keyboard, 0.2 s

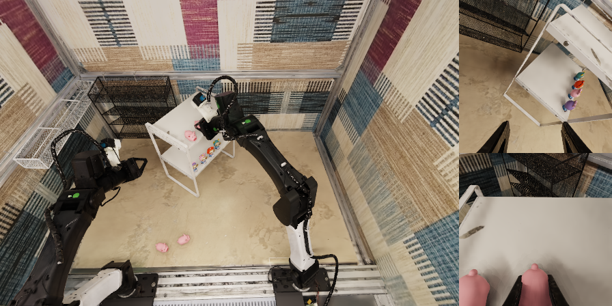R -117 546 576, -71 48 51, 58 0 81, 25. L -326 598 438, 30 48 82, 88 -47 -5, 53. Camera 898, -1 78 63, 100 1 0

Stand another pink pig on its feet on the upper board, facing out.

R> z15
